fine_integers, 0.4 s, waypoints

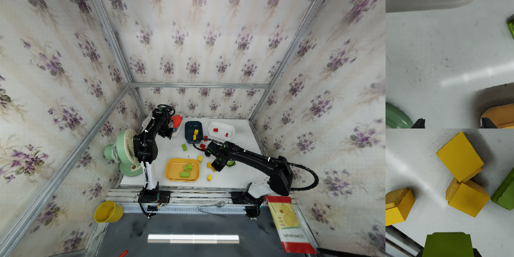R 163 -114 102, 2 -1 -100, 73 -68 2, 31. L 374 256 155, -1 -1 -100, -28 -96 1, 43. Camera -148 66 854, 66 -1 -75, 1 -100 2
16258,-11414,10234,28695,12469,241,3054,37393,25588,15474,31011,-4414,-64,4270

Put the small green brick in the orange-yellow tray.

14497,2211,11251,31343,3669,243,0,37402,25573,15497,31007,-4415,-46,4264
